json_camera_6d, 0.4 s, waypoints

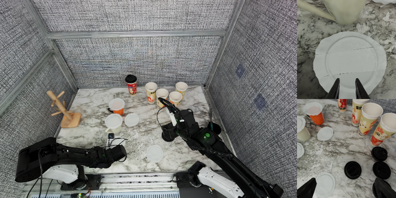R 115 131 735, -32 -7 95, 90 -34 27, 93. L -214 314 875, -4 3 100, 100 -1 4, 25. Camera 874, -2 -66 -75
{"right": {"position": [0.115, 0.131, 0.735], "rotation": [-0.302, -0.937, -0.175, 0.899, -0.341, 0.273], "gripper": 0.093}, "left": {"position": [-0.214, 0.314, 0.875], "rotation": [-0.012, -0.999, 0.031, 0.999, -0.011, 0.036], "gripper": 0.025}}

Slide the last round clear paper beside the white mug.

{"right": {"position": [0.116, 0.132, 0.736], "rotation": [-0.301, -0.938, -0.170, 0.901, -0.338, 0.271], "gripper": 0.093}, "left": {"position": [-0.214, 0.330, 0.872], "rotation": [0.006, -0.996, 0.093, 1.000, 0.007, 0.017], "gripper": 0.026}}
